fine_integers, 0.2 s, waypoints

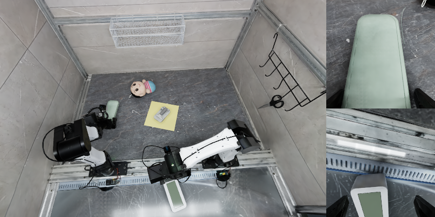R -63 -37 92, 2 -4 -100, 21 -98 4, 91. L 315 344 15, 76 -12 -64, -17 -99 -1, 91. Camera -184 19 871, 54 -3 -84, -7 -100 0
-6267,-3680,9239,30827,3213,190,9098,31513,34387,1472,27801,-2374,12961,9107

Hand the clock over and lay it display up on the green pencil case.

-10517,-3488,8441,31004,3887,-20,9116,29822,34463,2012,27862,-2329,12582,9120
